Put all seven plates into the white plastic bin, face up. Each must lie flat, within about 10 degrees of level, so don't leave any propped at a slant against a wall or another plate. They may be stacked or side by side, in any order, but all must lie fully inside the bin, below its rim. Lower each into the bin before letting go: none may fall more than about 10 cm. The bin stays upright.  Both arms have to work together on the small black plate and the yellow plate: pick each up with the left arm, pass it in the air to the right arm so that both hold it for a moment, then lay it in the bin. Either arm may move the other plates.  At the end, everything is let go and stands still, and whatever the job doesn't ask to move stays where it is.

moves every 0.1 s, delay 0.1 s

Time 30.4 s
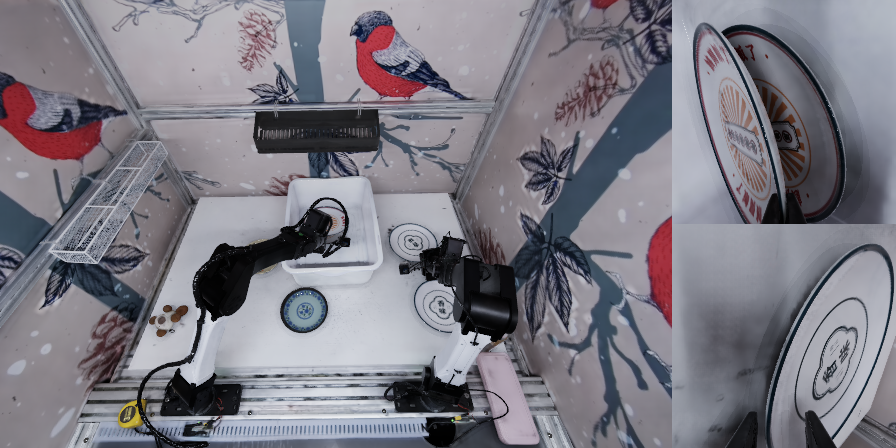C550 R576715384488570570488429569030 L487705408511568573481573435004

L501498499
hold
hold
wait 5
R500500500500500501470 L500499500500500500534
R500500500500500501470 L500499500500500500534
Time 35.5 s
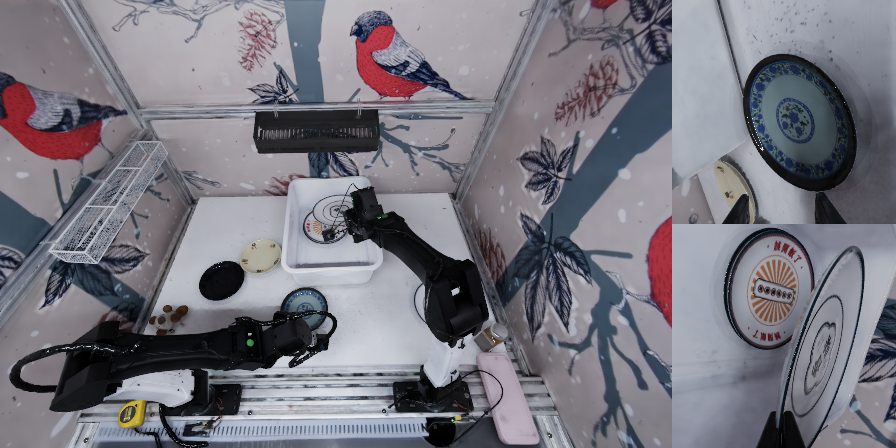C550 R511676395471569566472428563004 L472697325517570569478571434037

R484478514508500503496 L488518493502497503500
R487476514508501504496 L488517494502497503500
R487474516509501504496 L487518494502498504500
R486474515509501504496 L487518494502498505500
R486475515509501504496 L488517495502498505500
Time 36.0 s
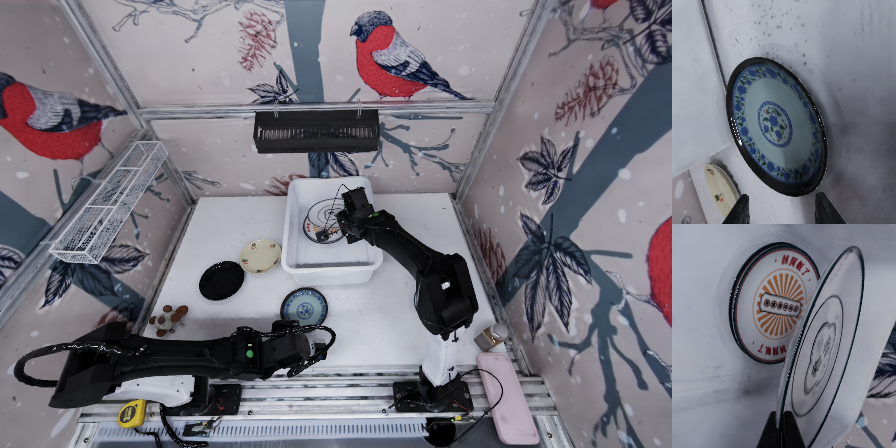C550 R506679395472572563470431566004 L471701321519569570479573434037

R487475515509501504496 L488517495502498505500
R488475515509501503496 L487518495501497506500
R489475515509501503496 L486517496501497506500
R490473514510501504496 L486514497501497506500
R492472514510501504496 L486512499502498506500
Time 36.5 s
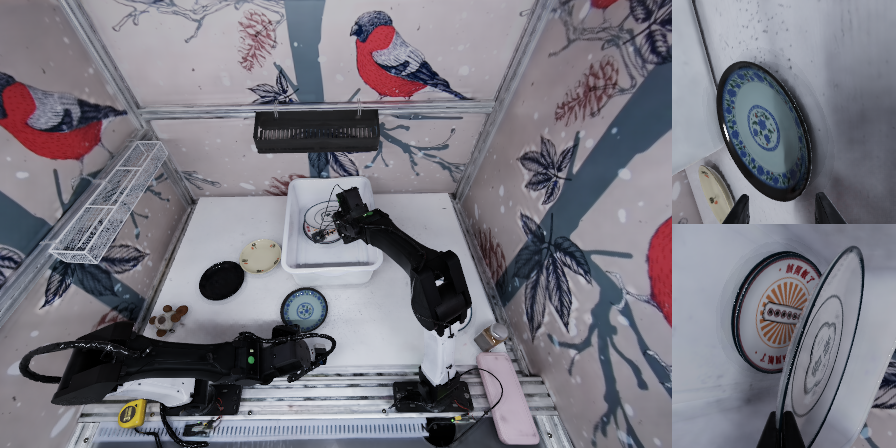C550 R503681396472574561469433567004 L472703319520569570480573435037

R494471514511501505496 L486511500502498507500
R494470514511501505496 L486511500501498507500
R494470514511501505496 L486511500501498507500
R494470514511501505496 L488510499501498506500
R494471514511501505496 L490507499501499505500
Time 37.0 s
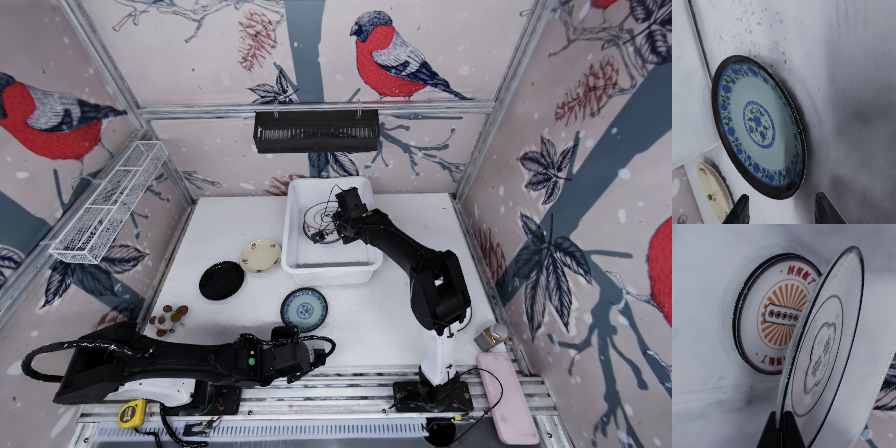C550 R503681396472574561469432567004 L470705319518568571479573435037

R494473513510501504496 L493503500500499503500
R495479509508501503496 L496501501
R497485505505500502496 L498500500
R499491502503500502496
R501494500
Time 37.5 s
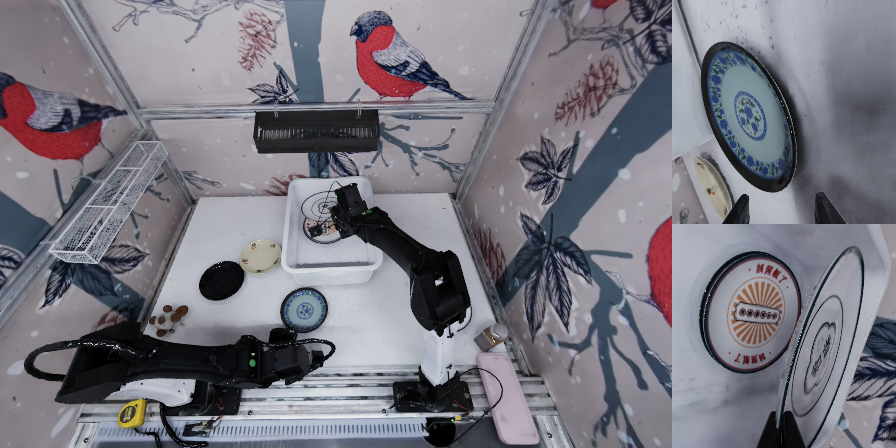C550 R502675399470568568472426561004 L468706319515569571477572435037

R501495499
R501496498
R502497498
R501498498
hold
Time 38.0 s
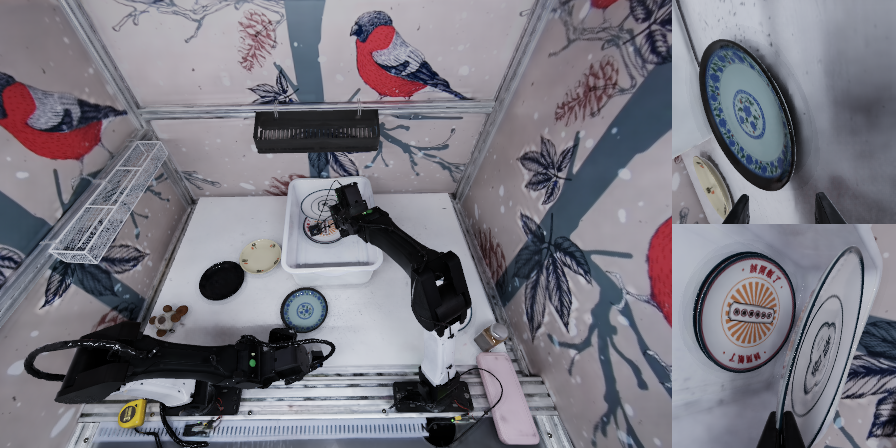C550 R502674399470566569472425560004 L468706319514569571477572435037

R500503498
R501505499
R501504499
R500504499
R499504498
R498511503 L502502502500500500493
R497517508 L502505503500500500493
R495526514 L503509504500501500495
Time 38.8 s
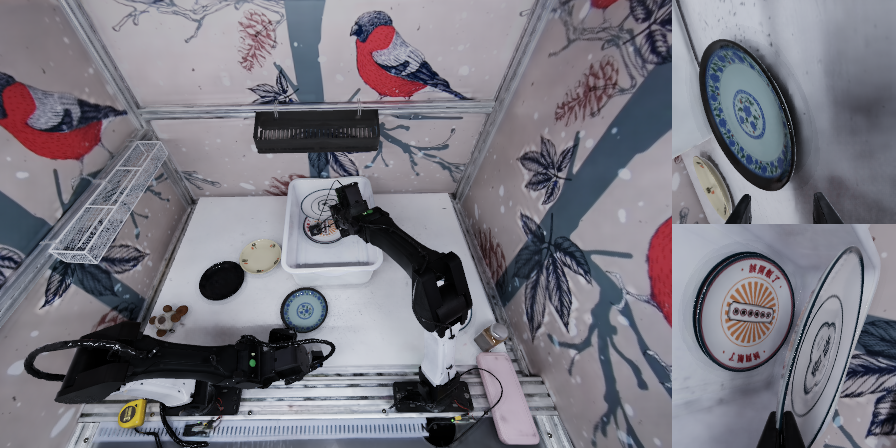C550 R502673399470566569473425560004 L468707319514569571477572435031

R492537519 L504513506
R492552522 L504517507
R494561521498500498496 L503519507
R497548515 L503515504
R498541512 L505512505
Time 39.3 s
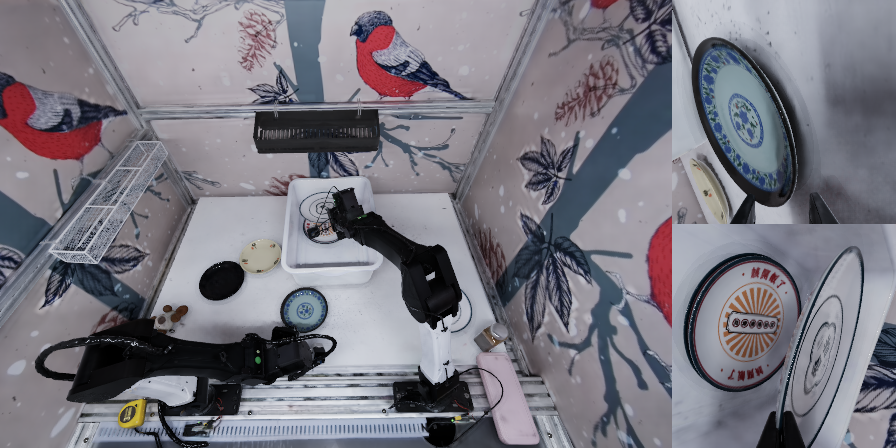C550 R499686404470566568473425560004 L469711322513568572478573436030

R498533512 L505511505499503499500
R499533512 L504512505
R500533509 L503511502498503500500
R501534506 L504510501498503500500
R502532505 L503510501498503500500
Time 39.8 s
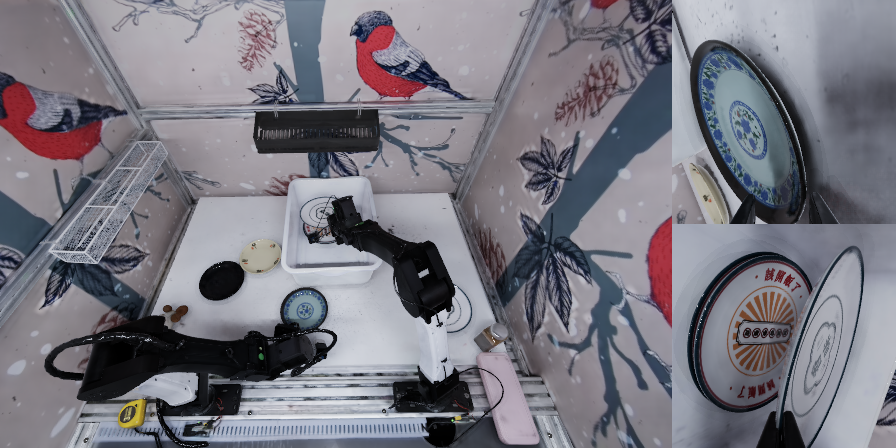C550 R498693406469565570474424559004 L470712325514567573479574436030

R502530505 L502510501498503501500
R502527505 L501509499498503501500
R502527504 L501509499498503501500
R502527504 L501509499498503501500
R502529503498499498496 L501509500497503500500
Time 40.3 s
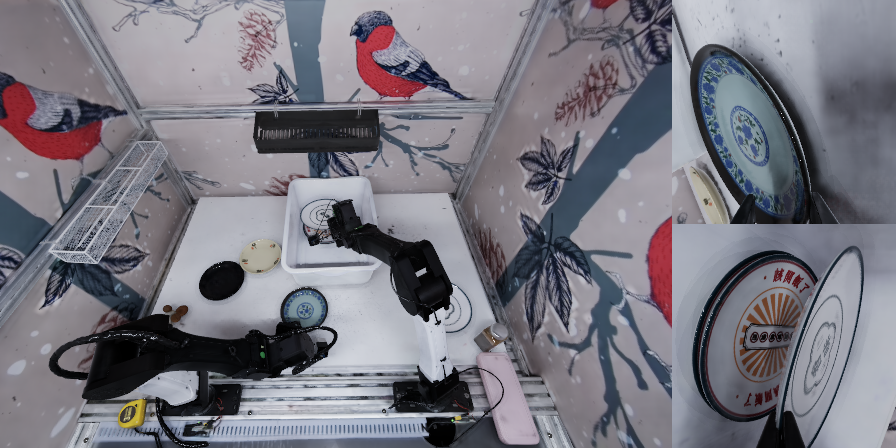C550 R498696407469563571474423558004 L470713326514567573478574436030

R502531502497499498496 L501509500497502500500
R502530502497499498496 L501509499498502500500
R502527502497499498496 L501509498498503501500
R502523502498499498496 L501508498498503501500
R502521502498499498496 L500507497498503501500
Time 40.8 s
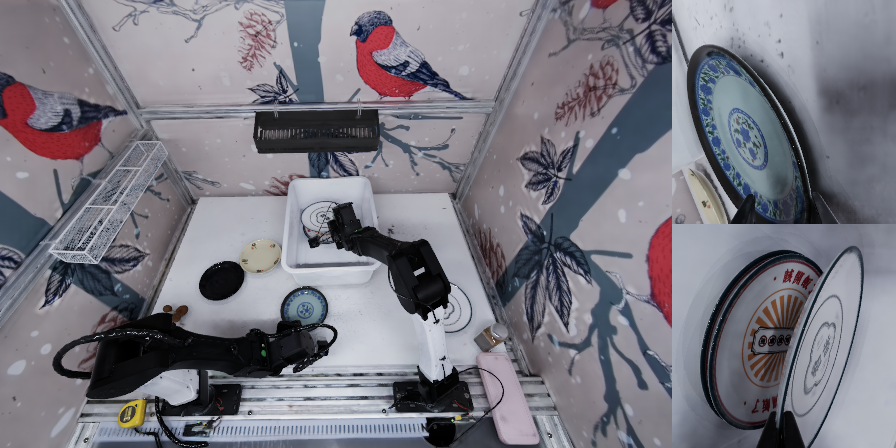C550 R498699407468564570474423558004 L471713327514567573479574436030

R502521502498499498496 L500507497498503501500
R502521502497499498496 L500507497498502501500
R502521502497499497496 L500506497
R503519501497499497496 L500504498
R502511500 L500502499
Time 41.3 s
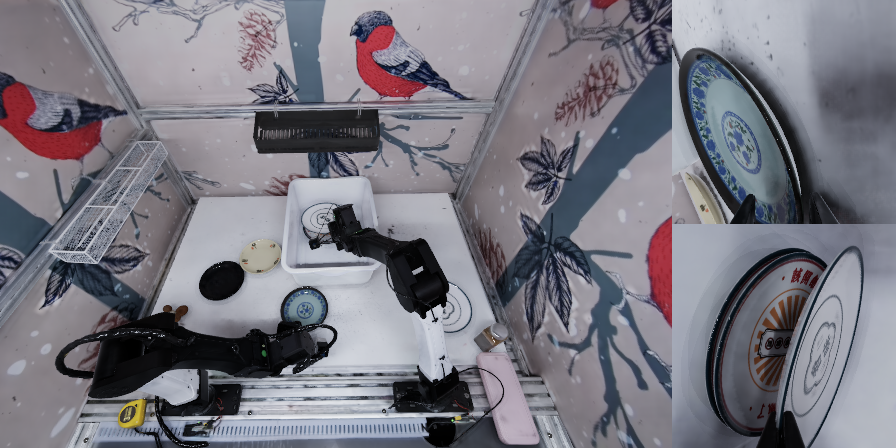C550 R499703407469565569473424560004 L471715327514568572477573435030

hold
R499498500
R499498500
R499498500
R499498500
R499498500
R499498500
R499498500
R499498500
hold
R499498500500500500534 L500500500500500500470
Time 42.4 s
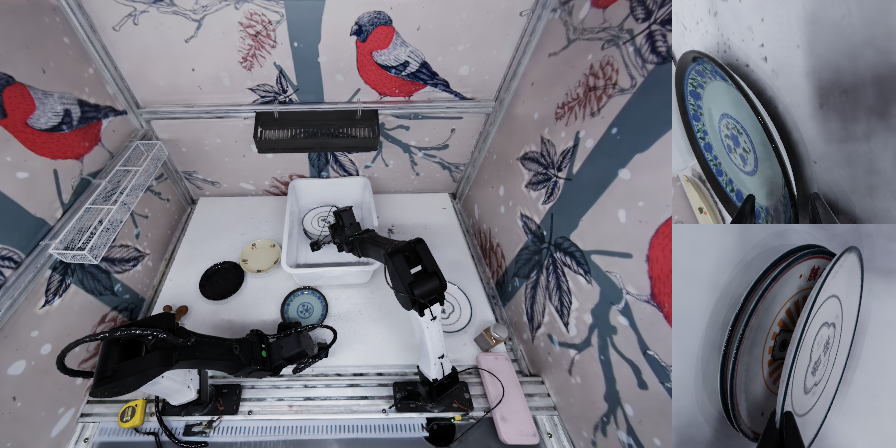C550 R499704407469566569472425560004 L471715327515568571477573435030

R500498500500500500534 L500500500500500500470
R500499500500500500524 L500500500500500500488
hold
hold
hold
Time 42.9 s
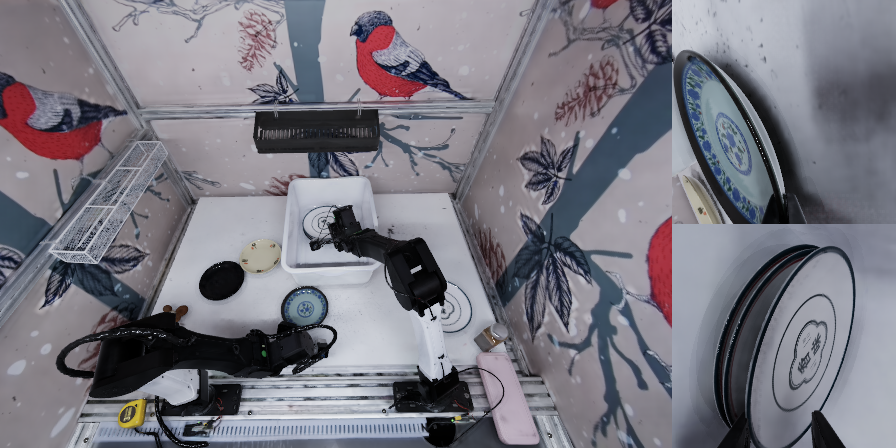C550 R499704407469565569472424559038 L471715326515569571477572435004

R503496494 L500493497
R505492489 L500485494
R509484482499501500500 L500474489
R513476476499502500500 L502463486
R516468475498506500500 L505454482502500497496
R519469474495509500500 L501453480503499497496
R524476473492512498500 L494456477505499499496
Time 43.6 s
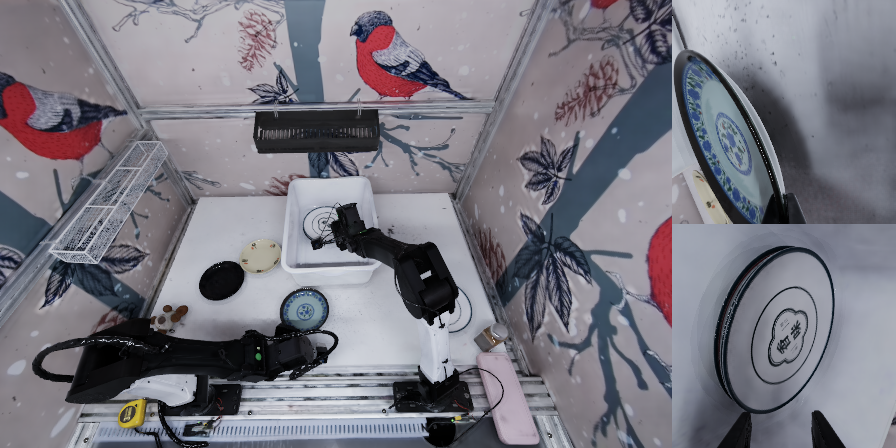C550 R502692403469563571475422558038 L472705319518570569475571435004

R526484471490514497500 L489458477506498500496
R528487469489516496500 L487456479508498500496
R528486469489517497500 L486453482509497499496
R529485468491517497500 L485448490511497497496
R530482468492517497500 L484445497513496497496
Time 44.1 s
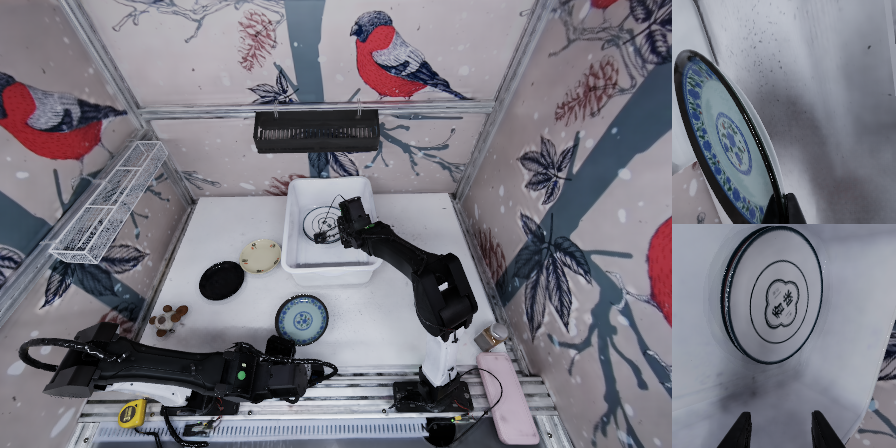C550 R508683395478568570483426566038 L471693309521568570472573438004

R530482467494516497500 L484444509514496497496
R530484465494516497500 L485444516514496497496
R531488464494516497500 L486446525513496497496
R532493461494516496500 L488448531512496498496
R534499460493517495500 L491453538511496499496
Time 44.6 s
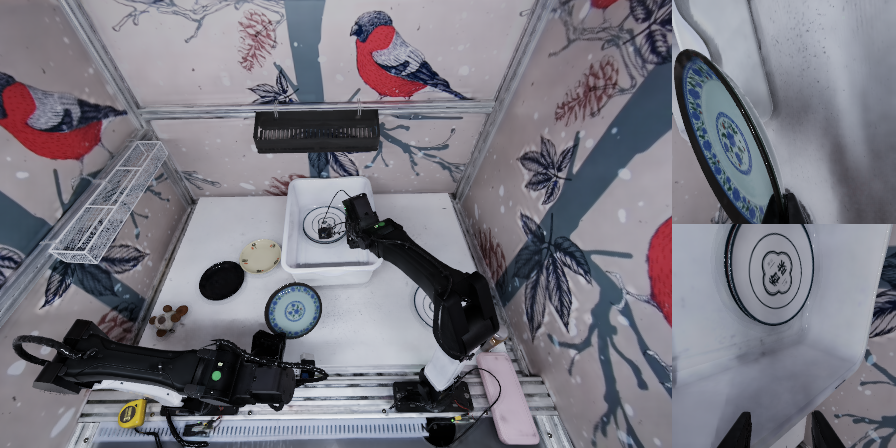C550 R514670385488568572495427568038 L467677311522560577478580444004

R534502459493517495500 L494457539509498500496
R535503459494517495500 L499462541506499500496
R536504459494517495500 L505464541503500499496
R536506459494518495500 L511468540501502498496
R536507459494519495500 L515473540499504498496
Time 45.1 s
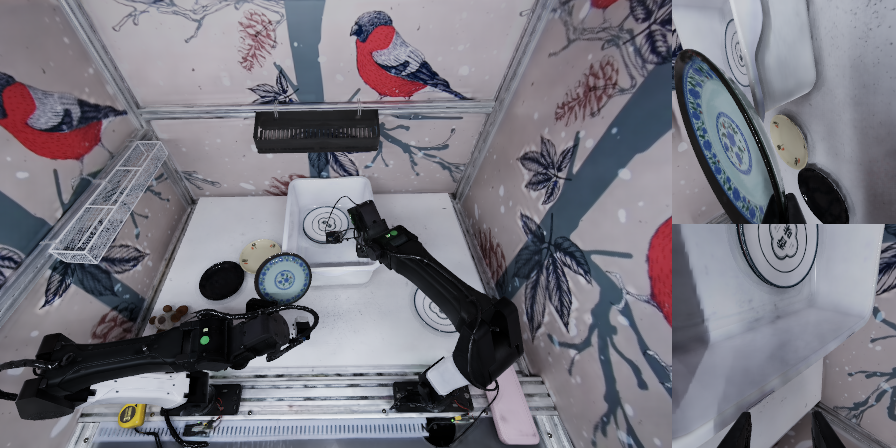C550 R524664371500570572507429570038 L462666329512557581480582446004

R537513459495519495500 L518478540498505497496
R538516458495519494500 L520479541498505496496
R538521459495519494500 L523478541499506495496
R537522461496519494500 L525478541499507494496
R536527463496519494500 L527478542500507494496
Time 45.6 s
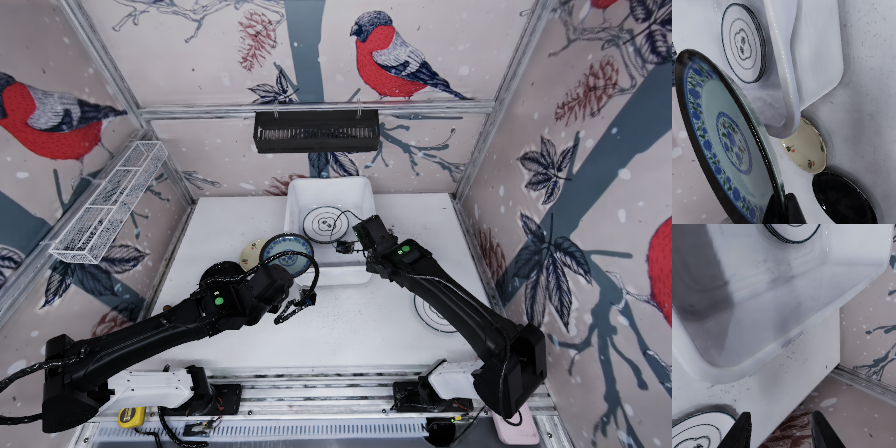C550 R532665358512571569520430569038 L464665346508564576478576439004

R536529464497519493500 L527479542500507494496
R535531466497519493500 L528479543501507494496
R534532467498518493500 L528480543501507494496
R534533469498518493500 L527481544502507494496
R533533469499518493500 L527482544502507494496
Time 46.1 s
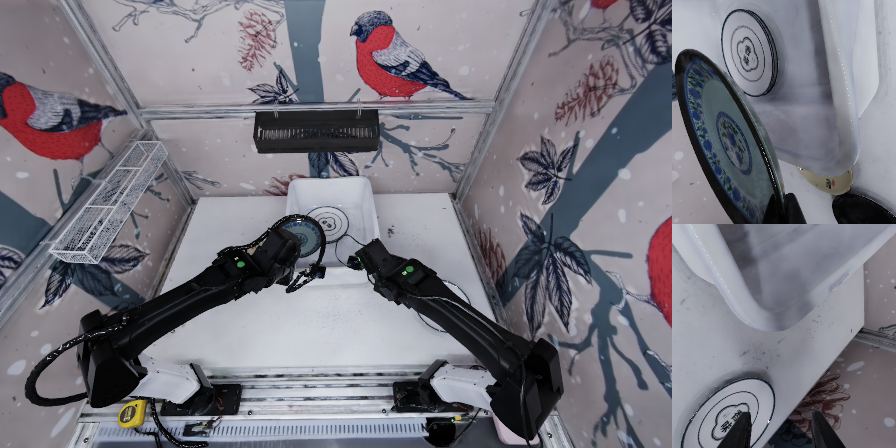C550 R540675346525572564531431566038 L470666363510569572475571435004

R533533471499518493500 L526483544502506494496
R533534472500518493500 L526483545502506494496
R533534473500519493500 L526485544502506494496
R533534473500519493500 L524487544501505495496
R533533474500519493500 L522489543501505495496
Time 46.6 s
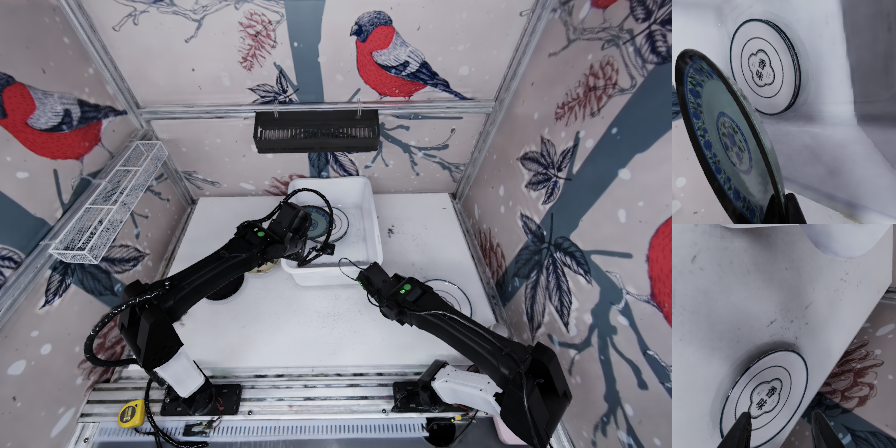C550 R547687338537573558543432559038 L477668380512572568473569432004

R534533475500519492500 L520491542500505496496
R533532476500519492500 L517494539500505497496
R530529478500517492500 L516494535500504497496
R526524482500514491500 L514493526500504497496
R524520485500512491500 L512491521500504497496
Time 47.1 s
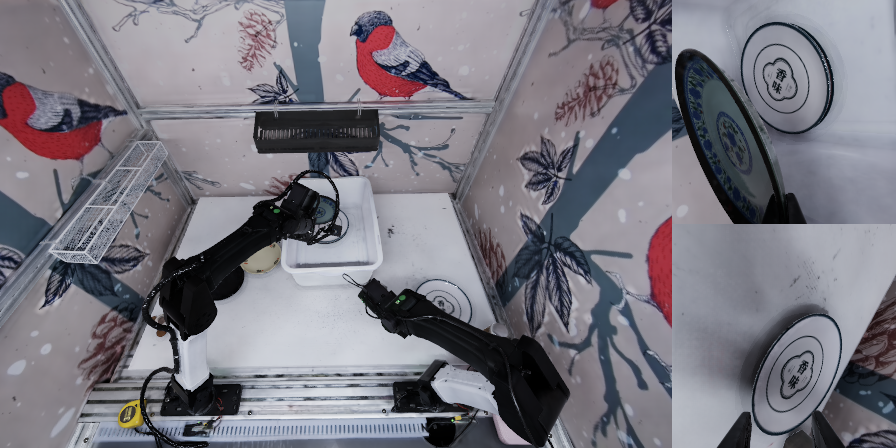C550 R553698331547573549553432550038 L481673396513575565472566430004

R523517486500511491500 L510489518501503497496
R523516486500509491500 L509488517502503497496
R522513487499508491500 L508489514502502497496
R521511488499507491500 L508489512502503497496
R521509488498506490500 L508488511502502497496
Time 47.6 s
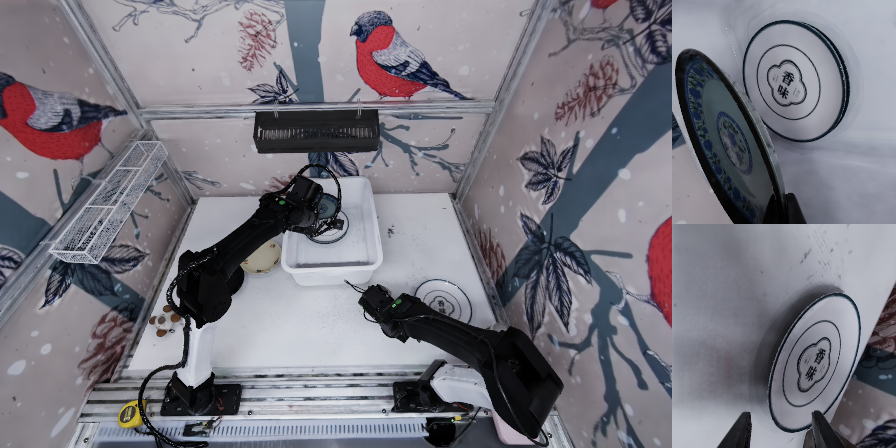C550 R555703329551573546558432544038 L482674401513576563471564429004

R521509488498505490500 L508486510502502497496
R522509487498505489500 L508486510502502496496
R522509487497505489500 L507487510502502496496
R522508487497505489500 L506488509503502497496
R520505489497503489500 L506487507503502497496
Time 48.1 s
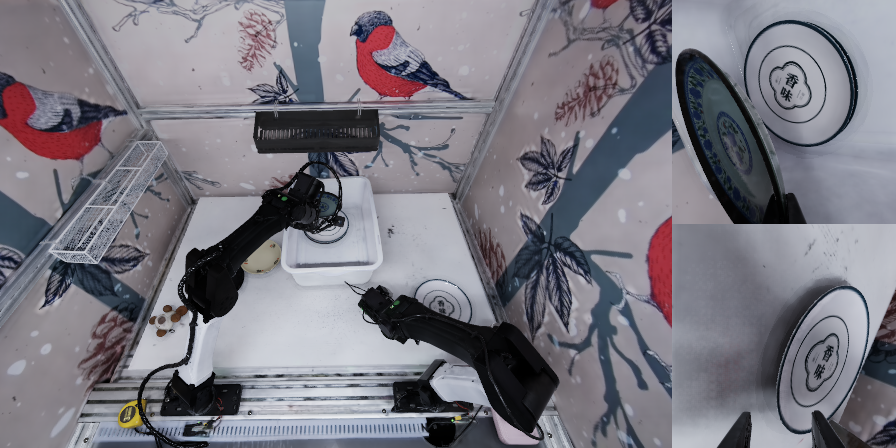C550 R555706329552573544561432541038 L483676405513577562471563428004

R520503489497503489500 L507486505503502497496
R520502489497502489500 L507484504504502496496
R520502489497502489500 L507483504504502496496
R520502489497502489500 L507483504504502496496
R517501491497501490500 L507483504504502496496
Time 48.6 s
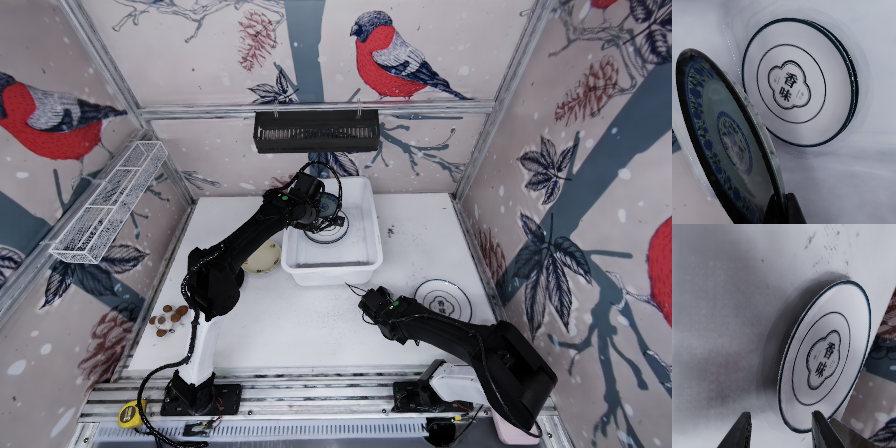C550 R557706328555572543560430540038 L483676405513578562471562427004

R513500493497501493500 L506484504504502496496
R508499496499500496500 L505488503503501497496
R504499498 L503491502502501498496
L502492502
L501494502
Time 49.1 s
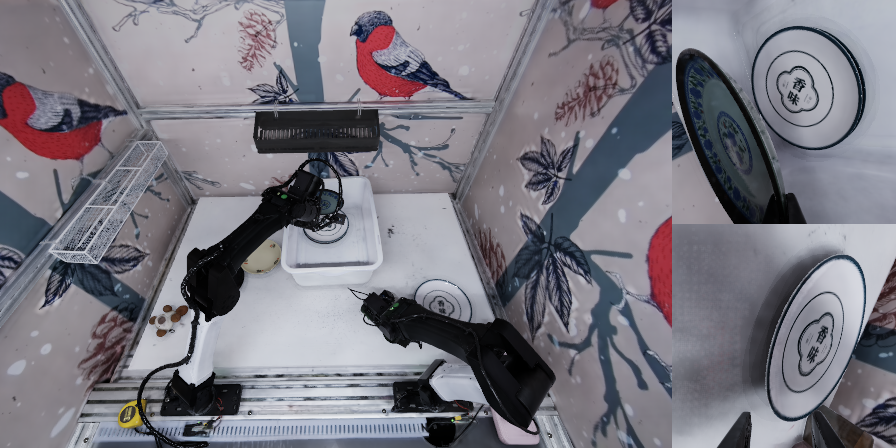C550 R560707326560568541555427541038 L484673406516576563471565429004

L500497501
L500498500
L500498500
L500498500
hold
hold
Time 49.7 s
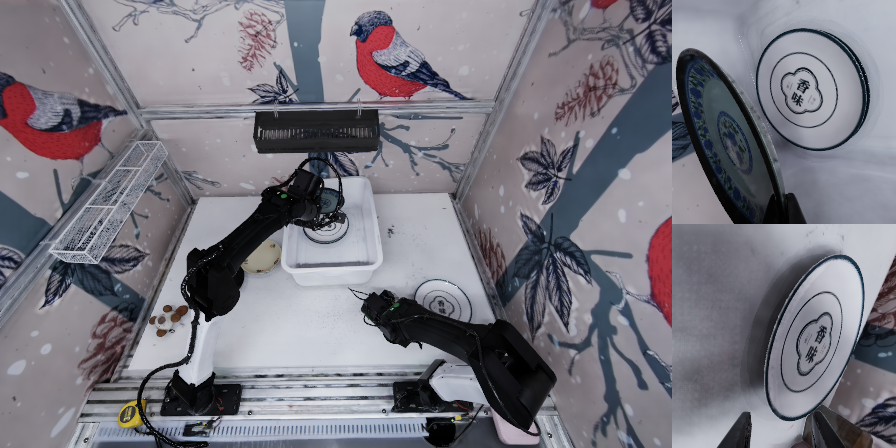C550 R560706326560569541555427541038 L484673406516576563472565430004

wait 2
R500503500499500500492 L501506503
R501506500499500500492 L502514505500499500496
R502510500500500500495 L503526509
R504513500 L503540510499497501496
R505515502 L503554510497497502496
R506515505 L503563511497497502496
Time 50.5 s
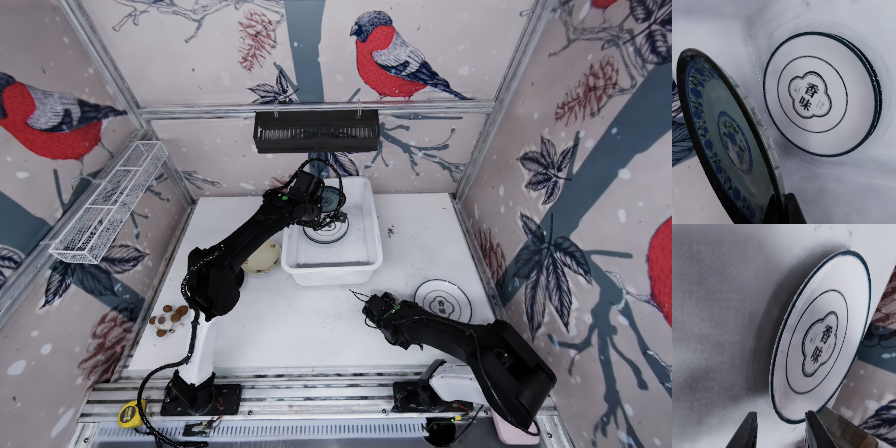C550 R562709325560569541555427541030 L486675408518573566473568432004

R506513507 L502565509497497502496
R506511509 L500560507497497502496
R504508509 L500547507499496501496
R503506509 L499538506500497500496
R502505508 L498535504499497501496
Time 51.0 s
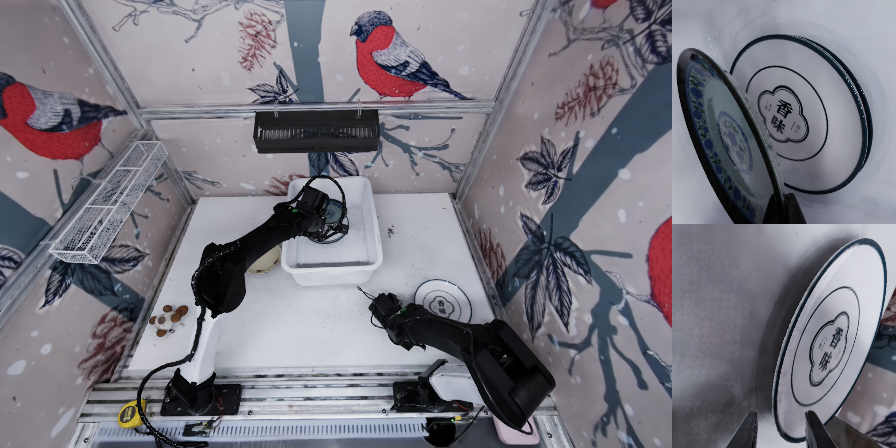C550 R565713327560569541556428541030 L487692410517575564473566430004

R501504506 L497531502499497501496
R501504505 L496531501498497502496
R502504505 L496533500497497502496
R503504504 L495533499497497502496
R502504503 L495533498497497503496
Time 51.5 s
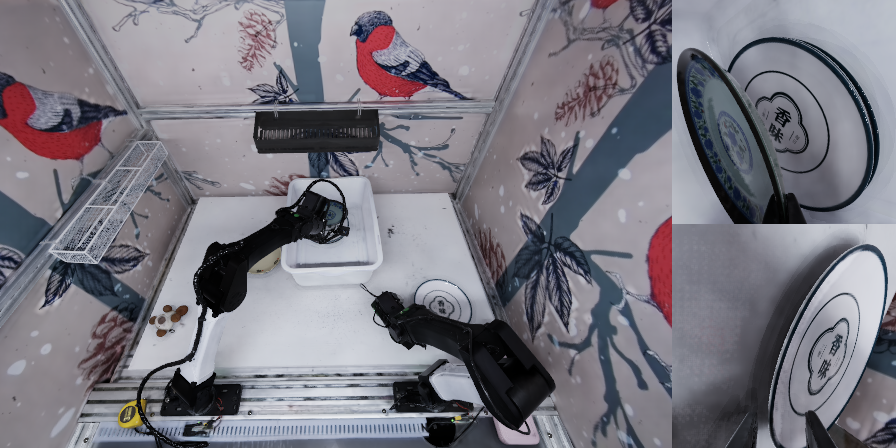C550 R566714328560569541555427541030 L488695411518573566474568431004

R501504503 L494534497496497503496
R501504503 L495532498497497503496
R502504503 L495533498497498503496
R502504503 L494532497496498503496
R501503502 L494529497496498503496
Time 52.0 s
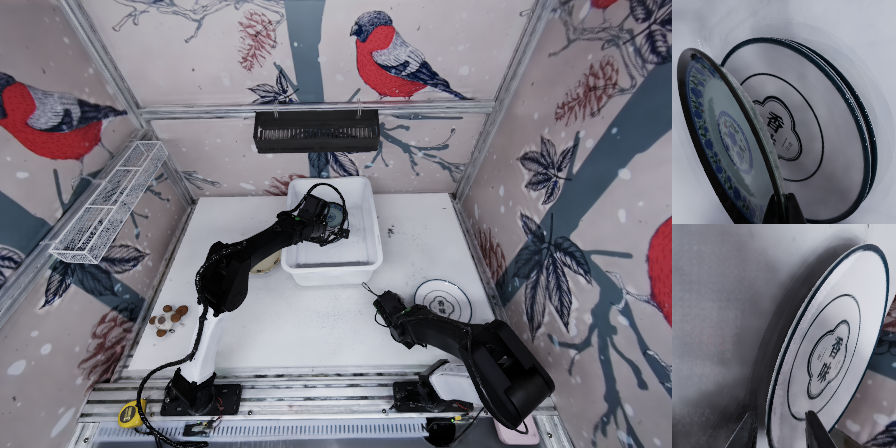C550 R567714328560569541555427541030 L488699411518573566474568431004

R500503502 L494526497496498503496
R500502502 L494525497496498503496
R500502502 L494525496496498503496
R500502501 L494525496496498503497
L494523496496498503496
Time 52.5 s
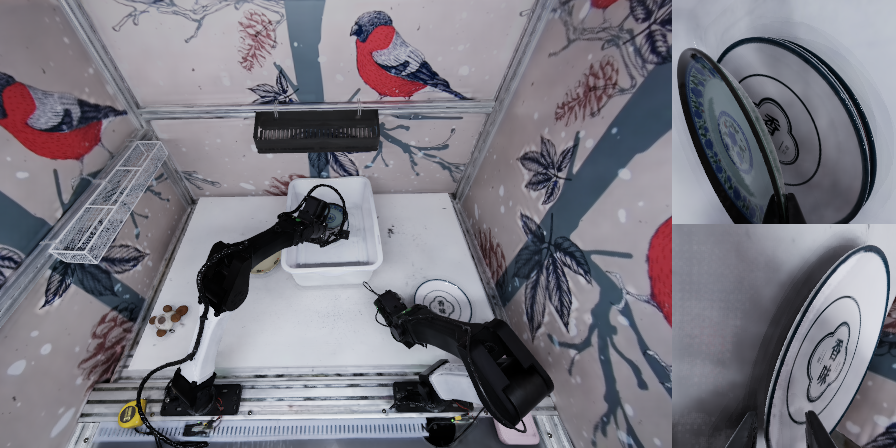C550 R567715329560569541555427541030 L488702411517574565474567431004

L495515497497498502496
L497505499
L499498500
hold
hold
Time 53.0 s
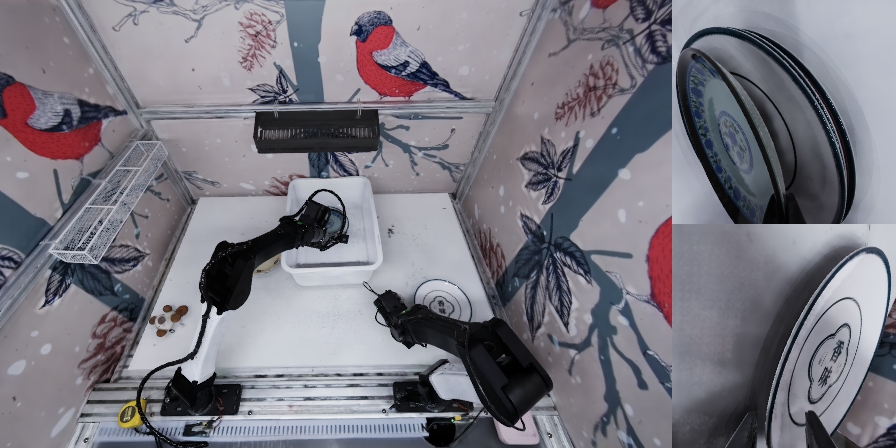C550 R567715329560569541555427541030 L487706411515576564474565429004

hold
hold
R500500500499500500470 L500499499500500500534
R500500500499500500470 L500499499500500500535
R500500500500500500489 L500499499500500500524
R498502499499500502494
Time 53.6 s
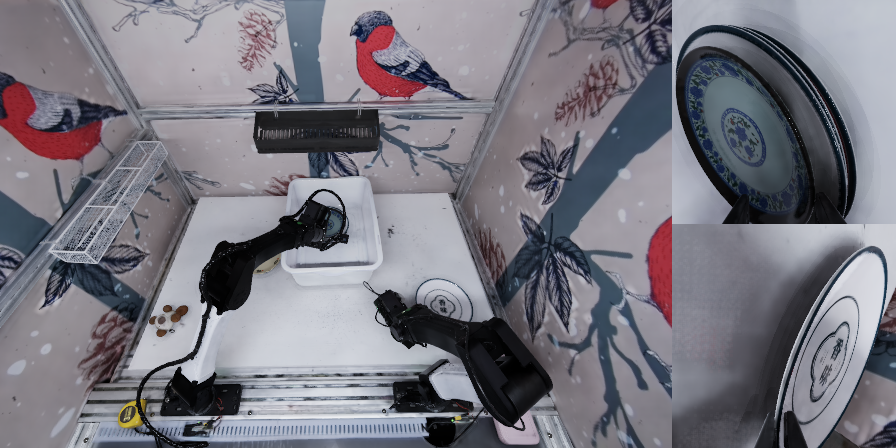C550 R567715329561567542554426540006 L486706411514576564474565429037

R498502499499500502494
R498502499499500502494
R498494499 L499493494
R498486499 L498487490
R497474500 L496477483500499500500
R497466499 L496463480501497499500
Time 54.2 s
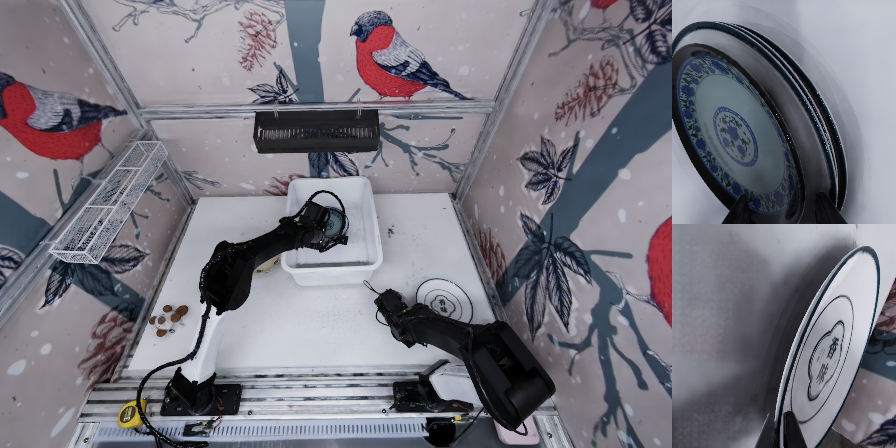C550 R567712330561567542554426540006 L485707410514576563474564428037

R497460499498499501495 L497455476501493498500
R499454499 L499452473500490498500
R498450505501496496496 L497455471499488498500
R497449508503493494496 L492459471498485498500
R494450511504489493496 L486459473498485499500
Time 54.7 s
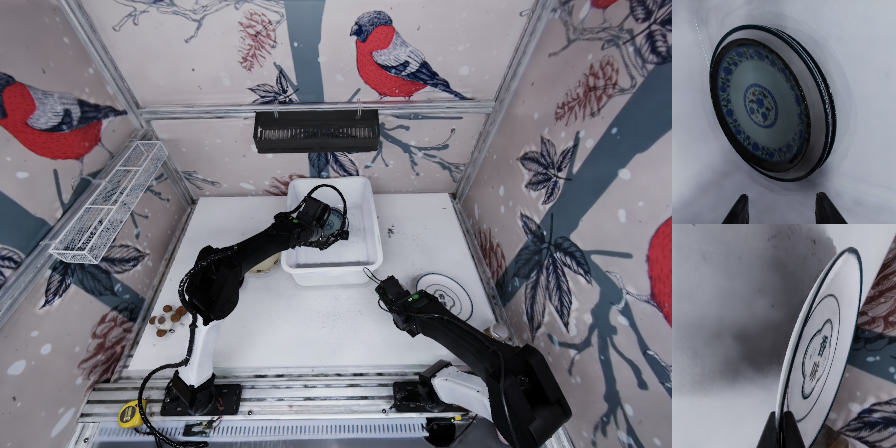C550 R564697331557571541557430543004 L485691401509575565484566426037

R492450515504487492496 L481457474499484499500
R490449519506486492496 L477455475500486498500
R490448522507486491496 L474454475501487498500
R489448525509486491496 L470458475501489499500
R489447527510487491496 L467467474500490500500
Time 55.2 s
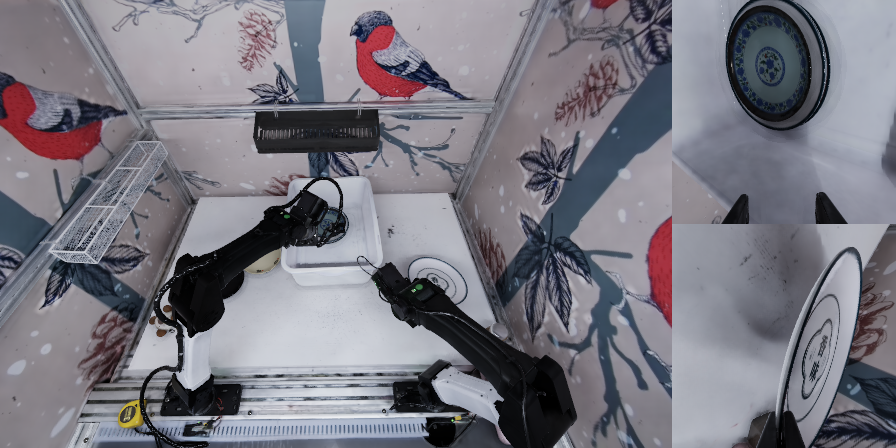C550 R559684335551570550548429551004 L478677394501575566498566425037

R488448529511487491496 L463478472499491501500
R486449531511488490496 L460483473498492502500
R483453534512488491496 L458486473498492502500
R479454537513488492496 L457487475499491501500
R475457539513487494496 L457493474500491501500
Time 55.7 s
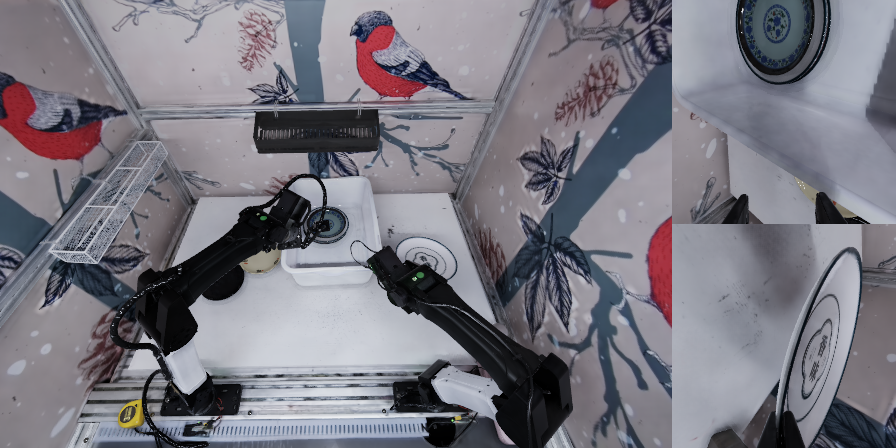C550 R552672345543566562533425558004 L464667384495575566507566426037

R471458540514487495496 L458498474500491501500
R468462540514487497496 L459504474500490501500
R465466540513486499496 L460506477501490501500
R462468540512486501496 L462509478501490501500
R459469540512485502496 L463511480502490500500
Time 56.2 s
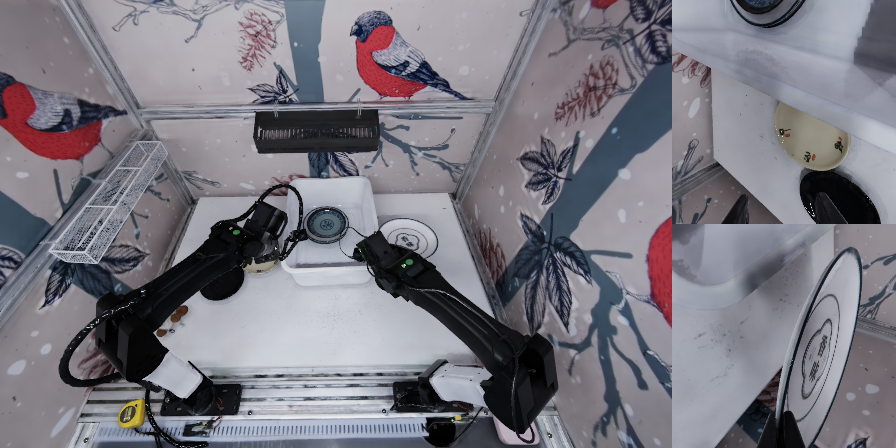C550 R543667355535563570519422560004 L449669374488576564514565426037

R456470540511485504496 L464512481503490500500
R455471540511484504496 L465513481503490500500
R455472540511484505496 L466514482503490500500
R454472540511484505496 L467515483504490501500
R454473540510484506496 L468519484504490501500
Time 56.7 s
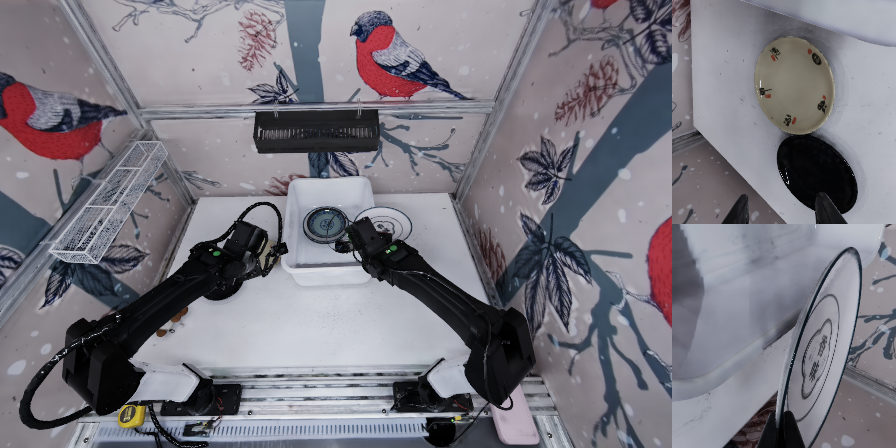C550 R529667368520564574505424564004 L433677364479575562523566428037

R453472541510484507496 L469521484504490502500
R454474541510484507496 L471523486504490502500
R454476540509484507496 L473525487504490502500
R456479540508484507496 L476528488504490503500
R457480541508485507496 L478530489504490504500
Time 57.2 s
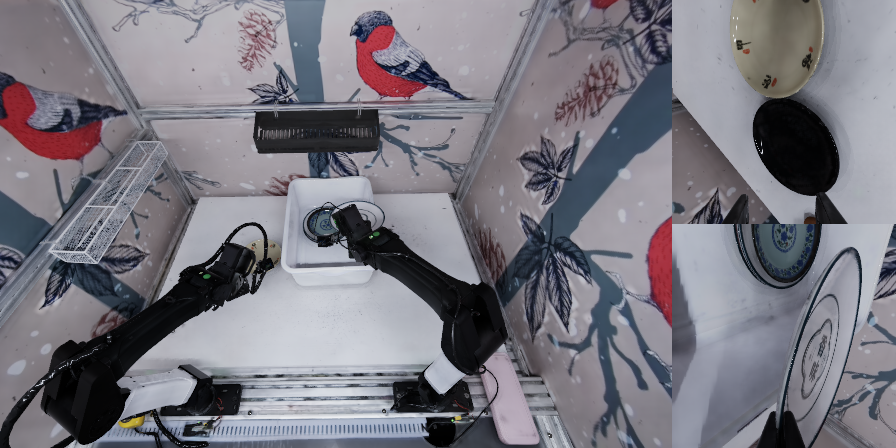C550 R516669378504567574494426567004 L423687357471574561529567432037

R460481540508486507496 L482529491504490504500
R464481536508487507496 L485525494505491504500
R468479532508489507496 L488520497505492503500
R473476529509491506496 L490517498504493503500
R476474526509493506496 L491515499503494503500
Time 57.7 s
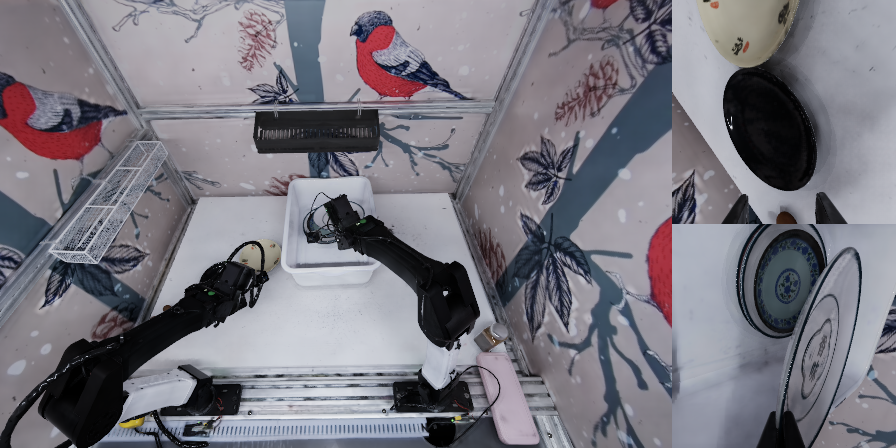C550 R505675388492572569484430570004 L417699352462572559534570437037

R480474523509494506496 L492513498502495503500
R483474521509495506496 L493512498501496504500
R485475519509496505496 L493511497500496504500
R485476519509497505496 L494511497500497504500
R485476518509497505496 L494510496500497504500
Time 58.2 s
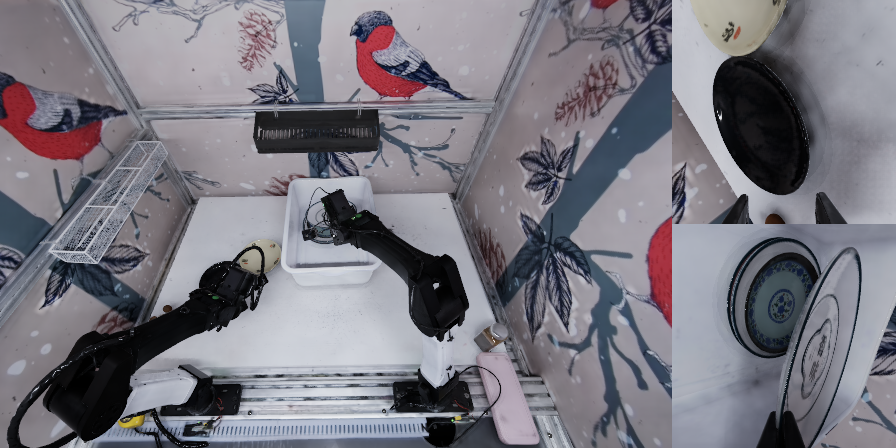C550 R501676392486572567480431570004 L415703351458570558536571440037

R486476518509498505496 L494510496500498503500
R489475516509498505496 L495508497500498503500
R490473515509499505496 L496506497499498503500
R492472514509500505496 L496504498499499503500
R492472514510500505496 L497504497499499503500
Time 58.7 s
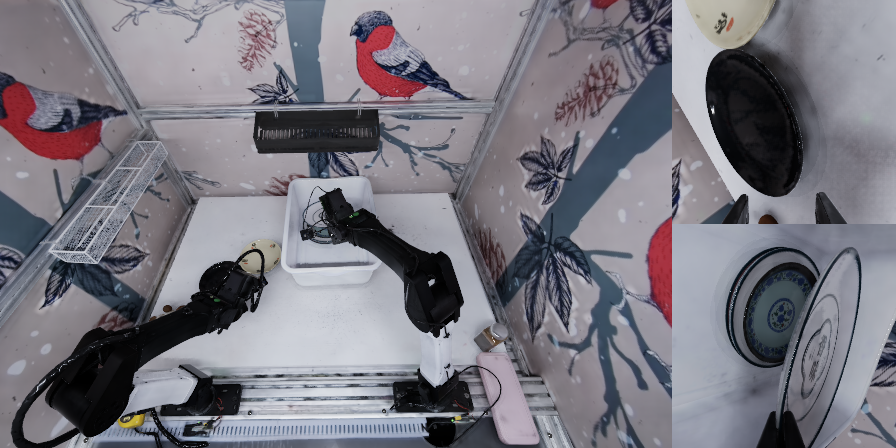C550 R499677394484573566478432570004 L414705351457569558537572441037

R492472513510500505496 L497503497499499503500
R493473513509500505496 L496503497498499504500
R493474513509500505496 L497504497498500503500
R494478511508501505496 L498503497
R496486507506501503496 L499501498
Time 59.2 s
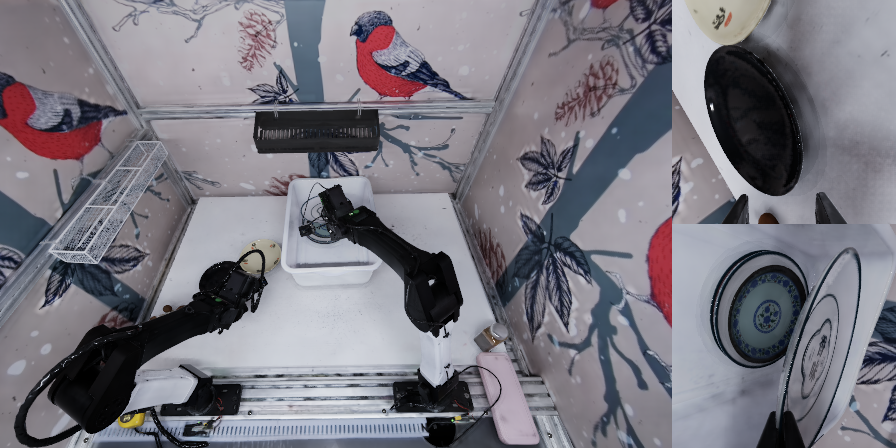C550 R498672396482569570480427566004 L413706351455569557536573441037

R499493503503501502496
R500496501
R500497500
R501498499
R501499498
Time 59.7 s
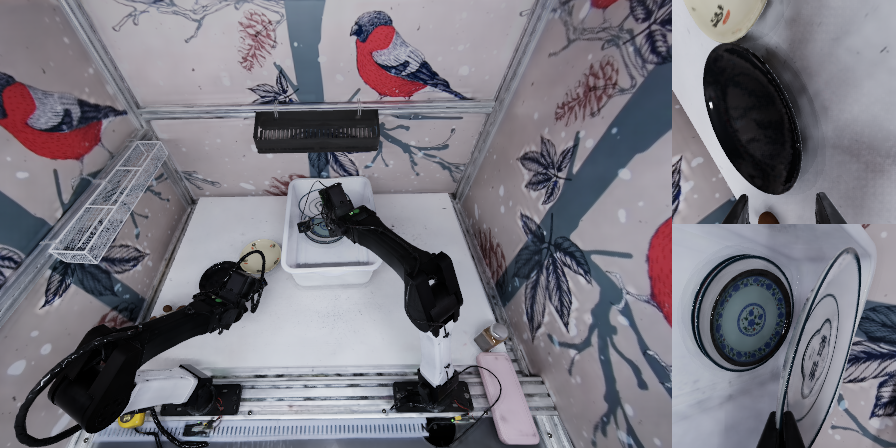C550 R497671397481567572481426564004 L413706350455568557536573441037

R501499498
R501499498
hold
R501499498
hold
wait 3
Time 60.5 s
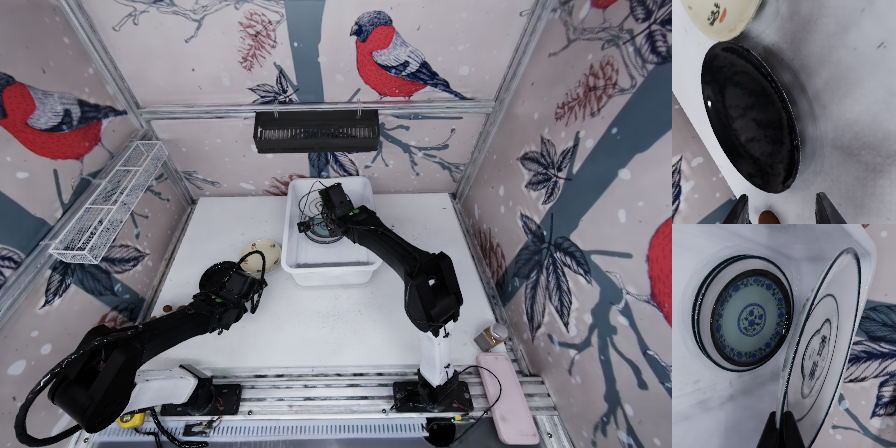C550 R497671397481567572482426564004 L413706350455569557535572440037

R500498499
R500497500
R500498500
hold
hold
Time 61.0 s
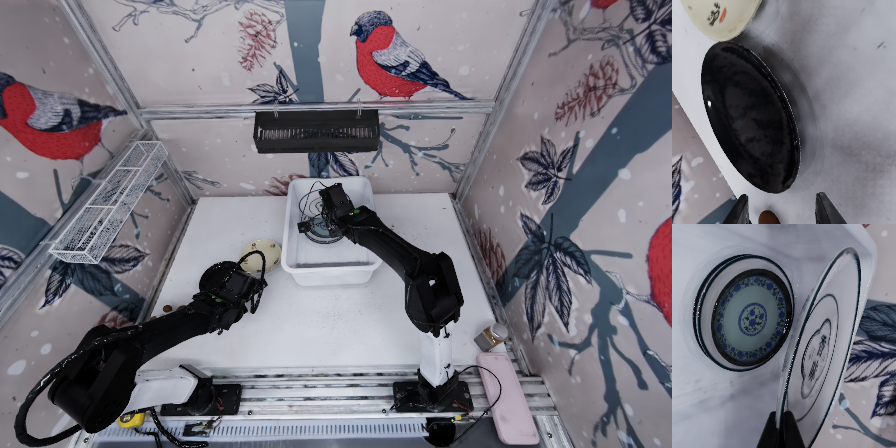C550 R497671397481567572482426564004 L413706350455569557535572440037

hold
R500506504 L500503501500500500492
R500512509 L500506502500500500492
R499524514501500500496 L499510504500500500495
R499536519501500500496 L498513505
R499550521 L497515506
R498560521500499498496 L496516508
